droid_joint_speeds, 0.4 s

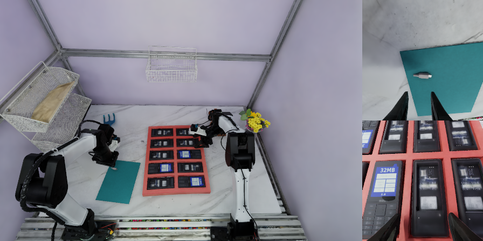R joints 5 138 113 -66 -43 -89, 447 -148 48, -8 67 -74, 100 8 -4, 67. L joints -3 94 62 -57 -1 7, 279 288 59, -1 1 -100, -18 -98 0, 31. Camera -98 -54 862, 65 0 -76, 3 -100 3

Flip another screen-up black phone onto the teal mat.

[0.22, -0.38, -0.52, 0.27, 0.18, 0.24, 0.29, 0.01, 0.01, 0.01, 0.00, 0.01, 1.29, 0.66]
